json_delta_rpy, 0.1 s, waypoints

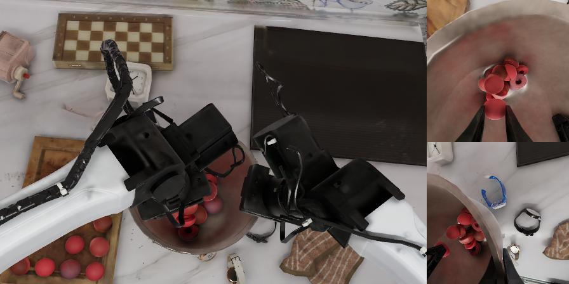R 232 -138 159, 30 26 -92, -18 -93 -32, 8. L 234 -18 161, 17 -14 -98, 34 -92 19, 28. Camera -4 -7 863, 42 -9 -90, -4 -100 8

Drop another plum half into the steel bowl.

{"right": {"position": {"x": -0.6, "y": -0.8, "z": -0.4}, "rotation": {"roll": 0.2, "pitch": -0.1, "yaw": 0.1}, "grip": 0.00}, "left": {"position": {"x": 2.6, "y": -1.4, "z": 2.0}, "rotation": {"roll": -0.4, "pitch": -1.6, "yaw": 0.4}, "grip": 0.26}}
